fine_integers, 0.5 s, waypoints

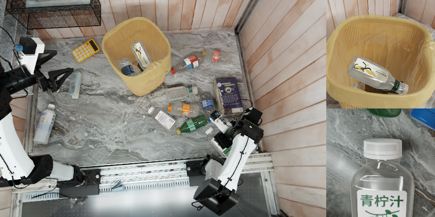R 135 -366 127, 14 15 -98, 57 -82 -4, 69. L 350 187 488, 56 -73 -39, -78 -62 5, 80. Camera 21 -95 1075, 26 -2 -97, -8 -100 0
13498,-36631,12673,-28880,-9041,-2740,6853,34969,18663,48769,20495,-9385,13255,7979

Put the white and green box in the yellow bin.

18893,-34410,6538,-30492,-9057,-810,6832,34981,18662,48792,20485,-9400,13275,7994
